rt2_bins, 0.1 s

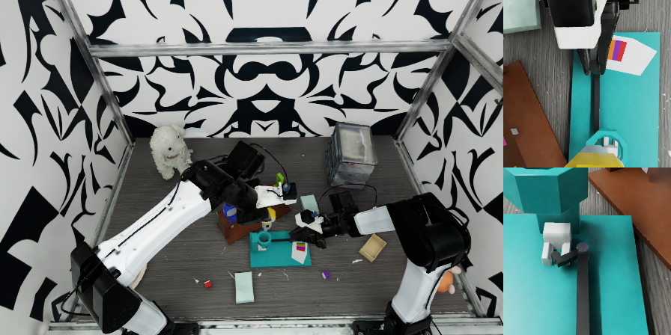R 274 -70 48, -4 91 -42, 100 4 0, 15. L 244 27 253, 16 -51 -85, -99 -5 -15, 32. Camera -124 68 889, 63 -1 -78, -1 -100 0

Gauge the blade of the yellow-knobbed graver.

0 128 128 128 128 128 128 211 132 128 128 128 128 128 255
